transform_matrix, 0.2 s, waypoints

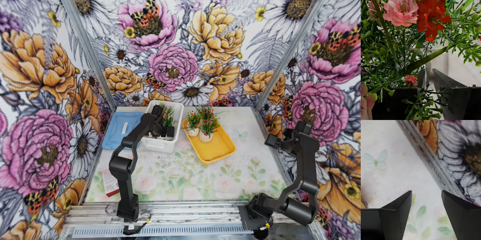R 260 -465 190, 42 -27 -87, -52 -85 1, 43. L 408 174 103, 30 -18 -94, -17 -98 14, 9. Camera -141 89 882, 65 -3 -76, -2 -100 2
right matrix: 0.742 -0.522 0.420 0.260 -0.448 -0.853 -0.268 -0.465 0.498 0.011 -0.867 0.190; gripper: 0.043
left matrix: 0.938 -0.172 0.299 0.408 -0.120 -0.976 -0.183 0.174 0.324 0.136 -0.936 0.103; gripper: 0.009

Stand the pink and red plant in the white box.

right matrix: 0.742 -0.522 0.420 0.260 -0.447 -0.853 -0.269 -0.466 0.499 0.012 -0.867 0.191
left matrix: 0.937 -0.170 0.304 0.409 -0.119 -0.976 -0.180 0.174 0.328 0.132 -0.935 0.081; gripper: 0.000
